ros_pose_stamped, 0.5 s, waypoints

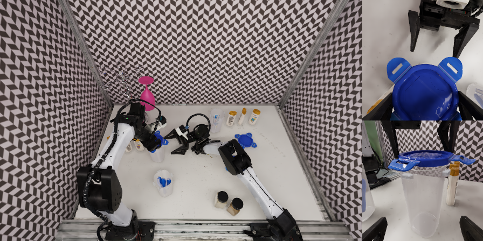R 379 156 80, -43 90 7, 90 43 -1, 93. L 352 224 167, 28 -30 -91, -77 -64 -2, 85. Camera -112 75 887, 63 2 -78, 1 -100 -2
right_pose: {position: {x: 0.3794, y: 0.1560, z: 0.0798}, orientation: {x: -0.367, y: -0.575, z: -0.386, w: 0.621}}
right_gripper: {position: 0.0930}
left_pose: {position: {x: 0.3521, y: 0.2244, z: 0.1668}, orientation: {x: 0.884, y: -0.416, z: 0.197, w: 0.080}}
left_gripper: {position: 0.0849}

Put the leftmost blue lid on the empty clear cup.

right_pose: {position: {x: 0.3791, y: 0.1559, z: 0.0802}, orientation: {x: -0.367, y: -0.577, z: -0.389, w: 0.618}}
right_gripper: {position: 0.0940}
left_pose: {position: {x: 0.3477, y: 0.2242, z: 0.1575}, orientation: {x: 0.883, y: -0.420, z: 0.190, w: 0.090}}
left_gripper: {position: 0.0748}
